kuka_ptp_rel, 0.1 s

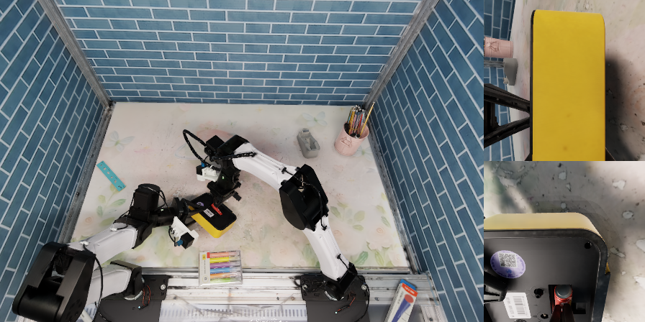R joints 45 132 113 -74 -29 -5, 251 60 68, -39 32 -86, 64 -58 -50, 0. L joints -14 71 15 12 47 109, 216 121 63, 28 -83 -48, -42 35 -84, 41. Camera -98 -5 909, 52 -2 -85, 0 -100 2

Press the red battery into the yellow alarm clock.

R: PTP_REL {A1 0.17, A2 -0.02, A3 -0.42, A4 0.63, A5 -0.02, A6 0.24}
L: GRIP(0.0)
